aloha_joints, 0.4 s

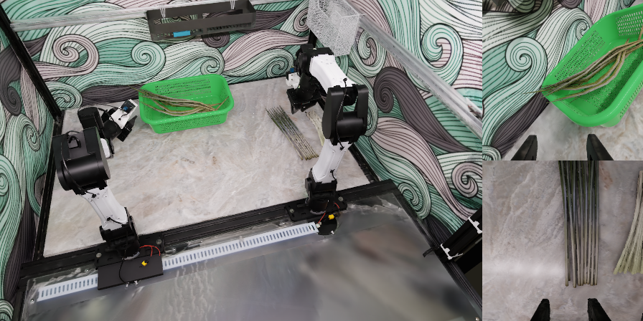R joints -7 85 78 -71 -3 -12, 297 -331 182, 22 2 -97, 10 -100 0, 32. L joints 7 87 37 35 36 45, 420 249 186, 84 -51 -20, -52 -63 -58, 41. Camera -509 94 929, 63 -17 -75, -26 -97 0
[0.118, 1.514, 0.649, 0.605, 0.631, 0.786, 0.45, -0.131, 1.488, 1.368, -1.241, -0.051, -0.208, 0.35]

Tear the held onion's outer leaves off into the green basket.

[0.153, 1.504, 0.610, 0.676, 0.698, 0.726, 0.46, -0.131, 1.488, 1.368, -1.239, -0.051, -0.208, 0.35]
